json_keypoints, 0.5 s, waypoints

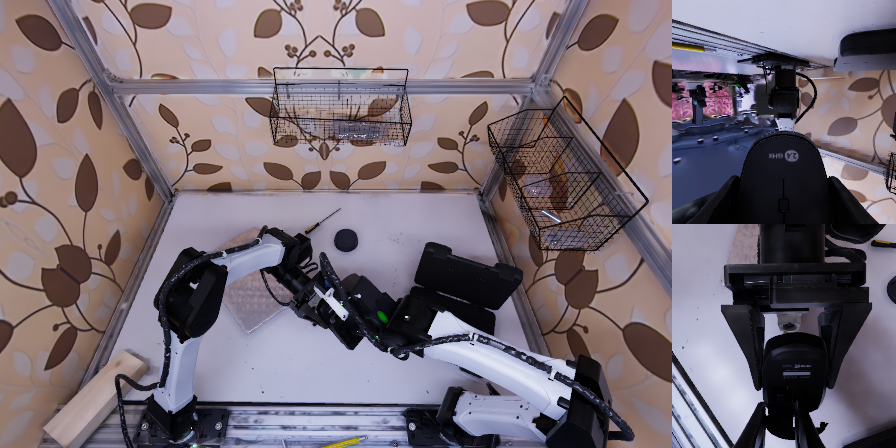R 184 -49 185, 40 46 -79, 76 -65 1, 18. L 212 -35 145, -60 -75 -26, 78 -62 1, 58. Camera -127 -54 893, 63 1 -77, 0 -100 -1
{"right": {"points": [135.3, -104.8, 279.4, 169.4, -37.2, 184.5, 198.0, -61.8, 184.7]}, "left": {"points": [283.7, 55.7, 176.1, 241.9, -59.1, 144.8, 181.3, -10.7, 144.3]}}

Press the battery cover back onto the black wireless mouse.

{"right": {"points": [136.0, -104.0, 269.7, 169.4, -39.2, 173.0, 194.8, -60.7, 173.1]}, "left": {"points": [283.7, 55.7, 176.0, 225.9, -46.3, 144.7, 197.5, -23.6, 144.3]}}
